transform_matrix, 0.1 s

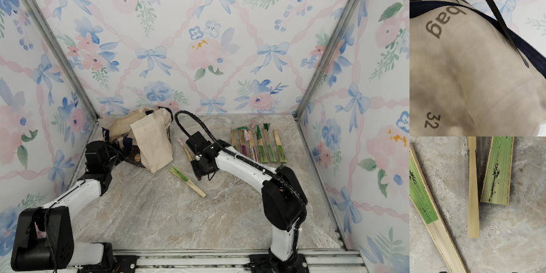R 332 -34 110, 31 15 -94, 38 -92 -2, 44. L 426 330 178, 94 10 -33, 25 47 85, 7. Camera -120 -40 889, 63 0 -78, -1 -100 0
right matrix: 0.870 0.380 0.314 0.332 0.349 -0.925 0.153 -0.034 0.349 -0.023 -0.937 0.110; gripper: 0.044
left matrix: -0.241 0.246 0.939 0.426 0.876 0.472 0.101 0.330 -0.419 0.847 -0.329 0.178; gripper: 0.007

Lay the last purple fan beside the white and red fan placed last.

right matrix: 0.870 0.380 0.315 0.335 0.357 -0.925 0.128 -0.029 0.340 0.001 -0.940 0.110
left matrix: -0.239 0.244 0.940 0.426 0.876 0.473 0.100 0.330 -0.420 0.847 -0.327 0.178; gripper: 0.000
